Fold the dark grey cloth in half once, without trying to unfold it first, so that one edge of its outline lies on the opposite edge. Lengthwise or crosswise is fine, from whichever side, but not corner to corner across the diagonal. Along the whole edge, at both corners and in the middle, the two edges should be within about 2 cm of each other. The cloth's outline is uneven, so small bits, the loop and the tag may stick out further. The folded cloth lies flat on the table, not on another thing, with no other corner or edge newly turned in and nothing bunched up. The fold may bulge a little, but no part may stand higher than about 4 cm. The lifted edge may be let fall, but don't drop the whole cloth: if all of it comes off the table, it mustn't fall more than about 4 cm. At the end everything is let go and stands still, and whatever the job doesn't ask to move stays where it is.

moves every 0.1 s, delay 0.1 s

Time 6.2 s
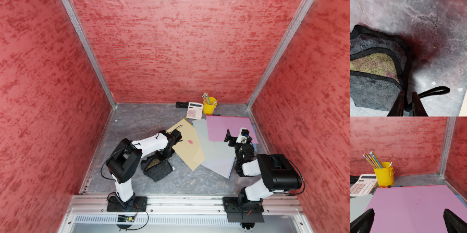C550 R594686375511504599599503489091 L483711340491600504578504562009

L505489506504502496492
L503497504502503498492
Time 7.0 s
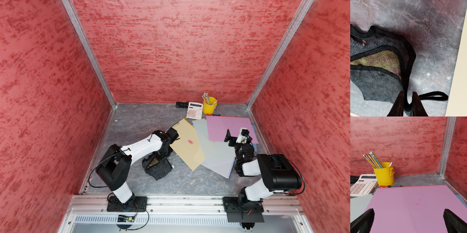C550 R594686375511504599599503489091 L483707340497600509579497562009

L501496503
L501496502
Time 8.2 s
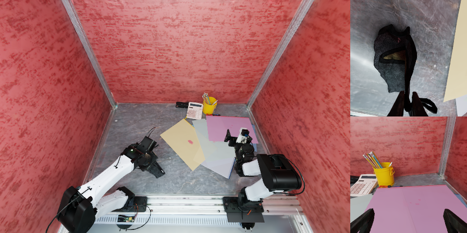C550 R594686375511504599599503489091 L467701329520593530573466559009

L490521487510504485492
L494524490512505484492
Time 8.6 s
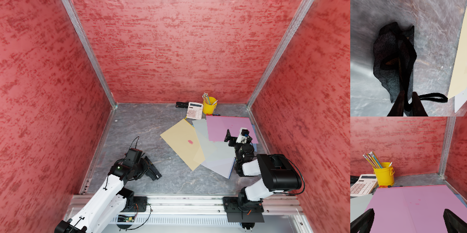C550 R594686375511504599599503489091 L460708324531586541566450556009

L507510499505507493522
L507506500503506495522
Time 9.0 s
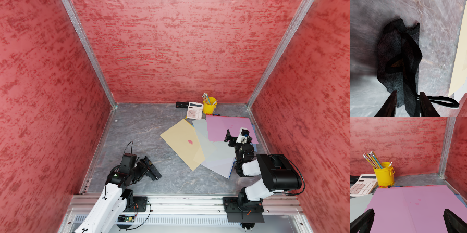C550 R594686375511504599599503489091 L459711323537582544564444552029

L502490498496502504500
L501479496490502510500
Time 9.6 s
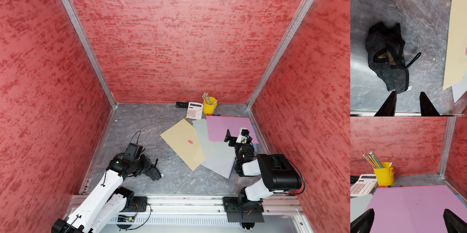C550 R594686375511504599599503489091 L463697326530589534574456551030

L489509489493494506500
L492509491495496504500
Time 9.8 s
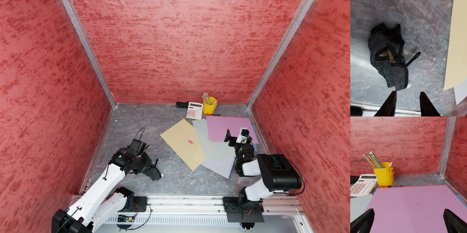C550 R594686375511504599599503489091 L463696325525592531575462554030

L495507495497497502500
L497506497497498501500
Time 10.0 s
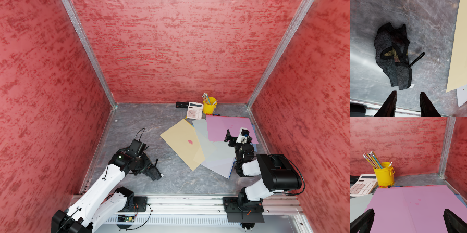C550 R594686375511504599599503489091 L462696325523593530575464556030

L498506497498498501500
L499505498
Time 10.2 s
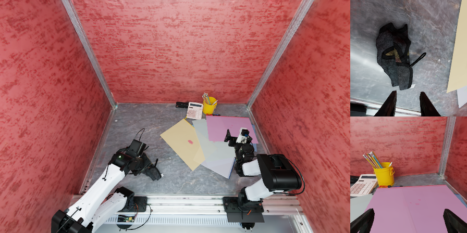C550 R594686375511504599599503489091 L462696324522593530574464557030

L499505498
L500503499
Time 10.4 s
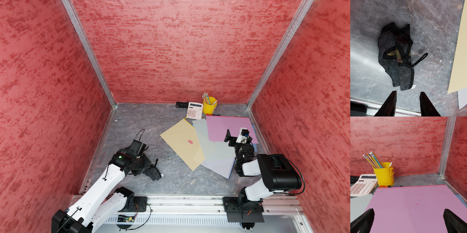C550 R594686375511504599599503489091 L461697324521593529574465558030

hold
hold
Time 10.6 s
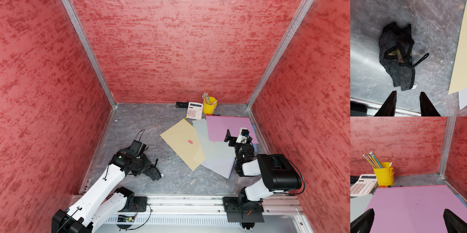C550 R594686375511504599599503489091 L461697324521593529574466558030

hold
hold
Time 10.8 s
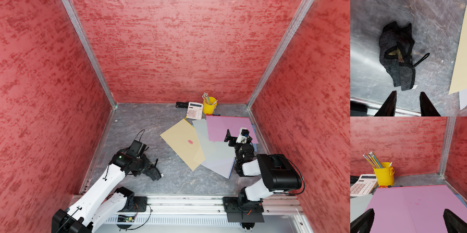C550 R594686375511504599599503489091 L461698324521594528574466558030

hold
L505509511496500505500
L509519521493499509500
L509518524493499509500
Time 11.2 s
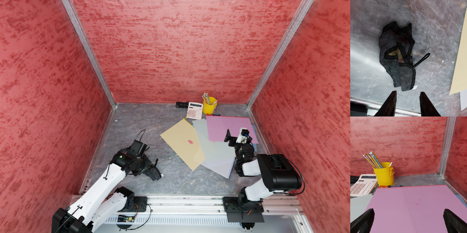C550 R594686375511504599599503489091 L462700324519595525575470559030

L513518526495498510500
L516516527497498510500
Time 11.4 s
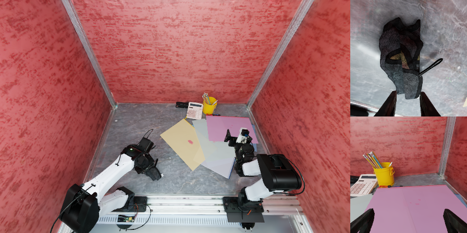C550 R594686375511504599599503489091 L463706326511598515577482561030

L515510522499498508500
L510516517497498510500
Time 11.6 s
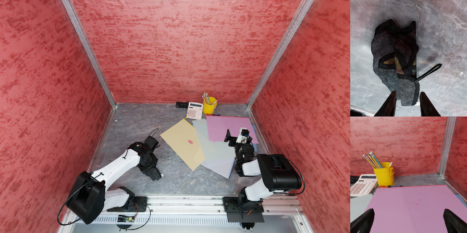C550 R594686375511504599599503489091 L466710329505599512579488561030

L506518514495497512500
L505518512496498509500
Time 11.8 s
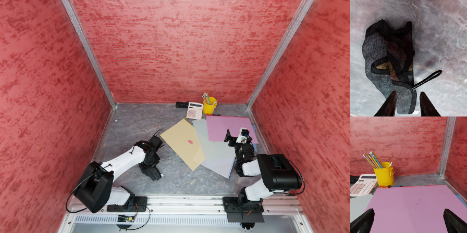C550 R594686375511504599599503489091 L467713331500600509579494561030

L502516509499498505500
L500507506502498501500
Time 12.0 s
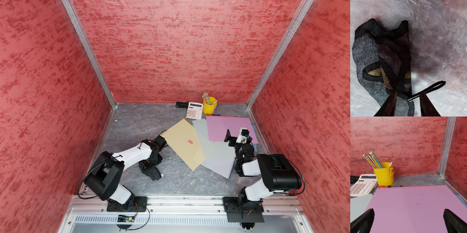C550 R594686375511504599599503489091 L468717332495600505579501561030

L499506505
L498505502501499501470
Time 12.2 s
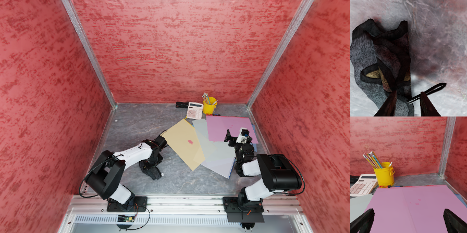C550 R594686375511504599599503489091 L468718333495600506579500562030

L498505501500499501470
L499505500500499501487
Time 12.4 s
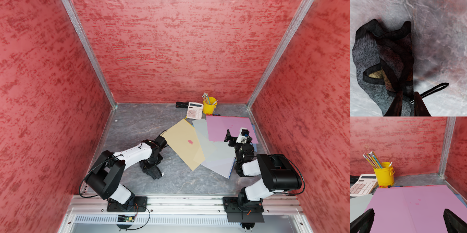C550 R594686375511504599599503489091 L468718333495600507578499562011

L497506497498499502492
L496505497498499502492
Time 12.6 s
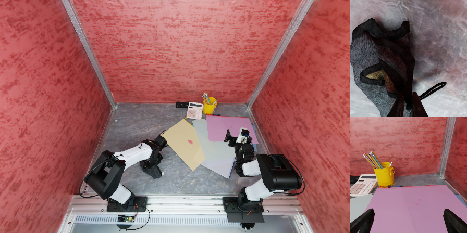C550 R594686375511504599599503489091 L469718334495600508578499562009

L496505497498499502492
L497504497
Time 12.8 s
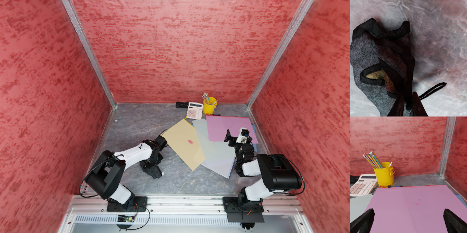C550 R594686375511504599599503489091 L469718334495600508578499562009

L497504497
L495494496501500498492
L493485494503500495492
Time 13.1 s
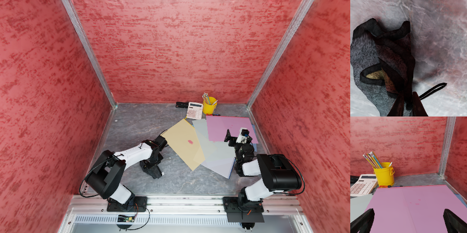C550 R594686375511504599599503489091 L469718334495600508578499563009

L487475489508500490492
L484467486510501486492
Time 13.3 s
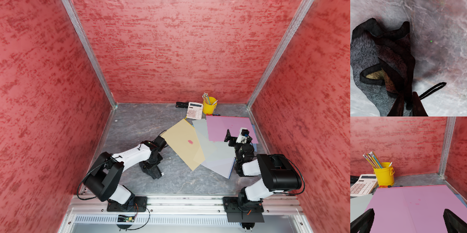C550 R594686375511504599599503489091 L468717333497599511578496563009

L489472490508501488492
L497483494504503492492
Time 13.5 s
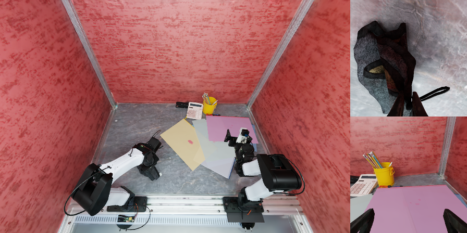C550 R594686375511504599599503489091 L464712331503598517576487564009

L502494496500504496492
L502497497499503497492
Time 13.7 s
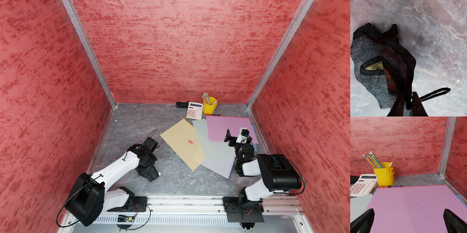C550 R594686375511504599599503489091 L464710330506598520576483563009

L502496499499502497492
L502495500500502497492
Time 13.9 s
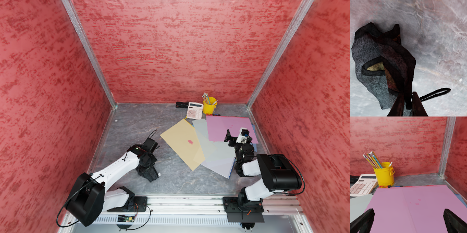C550 R594686375511504599599503489091 L464711330506598519576483562009

L502495500
L502495501
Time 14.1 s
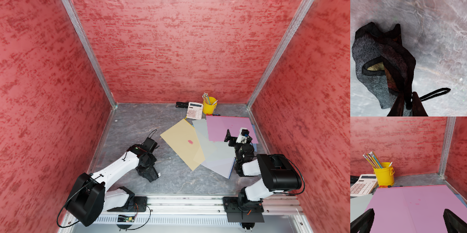C550 R594686375511504599599503489091 L464711330507598518577483562009

L502495501
L501496502
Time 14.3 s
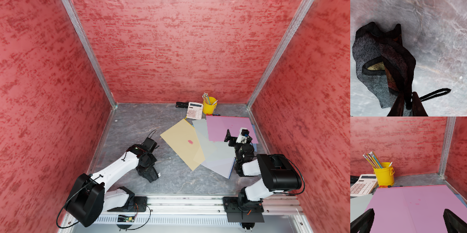C550 R594686375511504599599503489091 L464710329508598518577483561009

L501497502
L501497503
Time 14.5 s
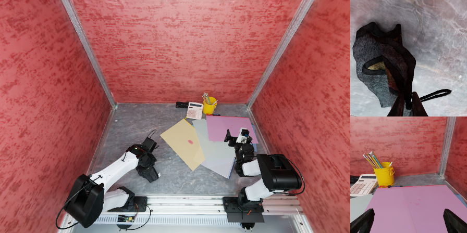C550 R594686375511504599599503489091 L464710329509598518577482561009

L501498503
L506489507496499506492
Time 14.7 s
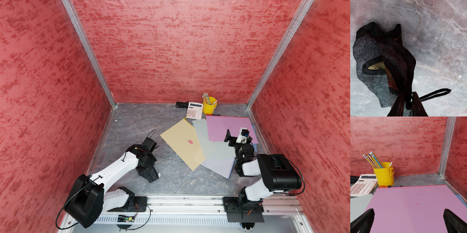C550 R594686375511504599599503489091 L464710329509598518577482561009

L512480511491499513492
L511474510486499519492
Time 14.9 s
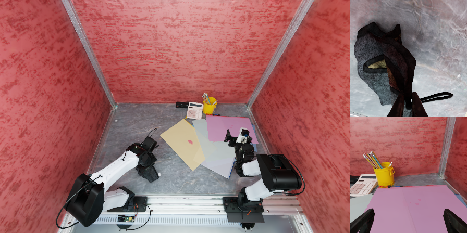C550 R594686375511504599599503489091 L465708331507598516578485561009

L503475502484499522492
L490487491486497519492
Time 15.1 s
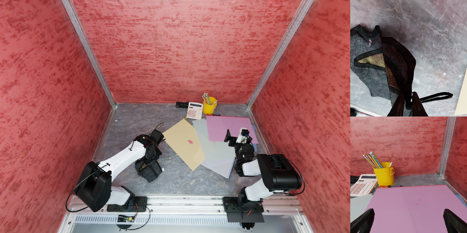C550 R594686375511504599599503489091 L470702336502599512579491561009

L485497485490497515492
L485504484493498511492
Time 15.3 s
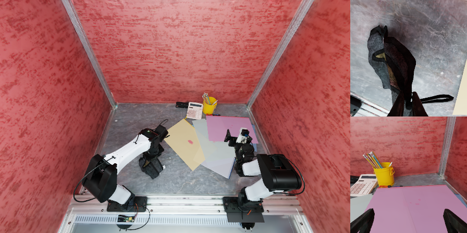C550 R594686375511504599599503489091 L470699336495600507579500561009

L489505488495499508492
L492505492497499506492
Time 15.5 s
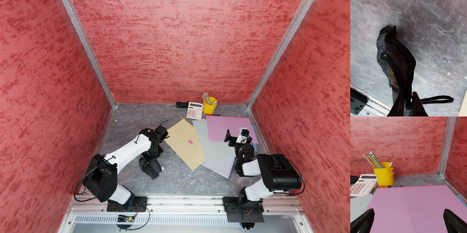C550 R594686375511504599599503489091 L469699335492600504578504562009

L494505494497499506492
L495505495498499505492
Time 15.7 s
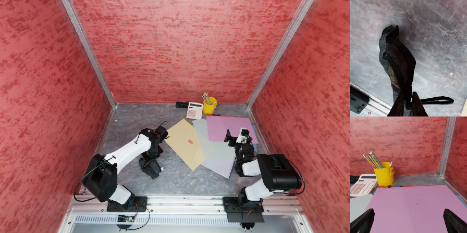C550 R594686375511504599599503489091 L468699334491600503578506562009

L496504496498500504492
L497502498
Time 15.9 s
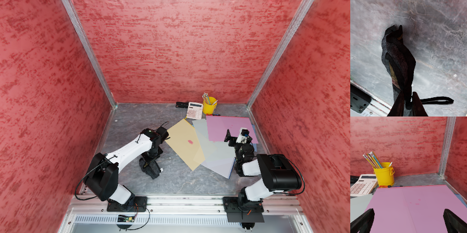C550 R594686375511504599599503489091 L468700333488599502578508562009

L498501499
hold
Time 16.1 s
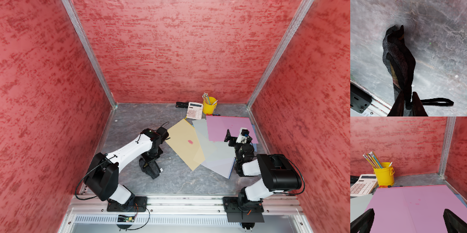C550 R594686375511504599599503489091 L467700333487599502578509562009

hold
hold
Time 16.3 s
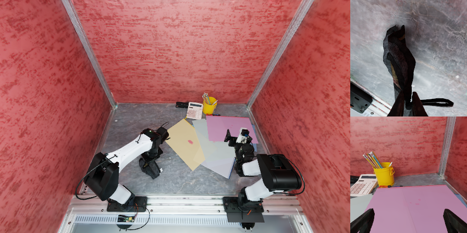C550 R594686375511504599599503489091 L467700333487599501578510562009

hold
hold
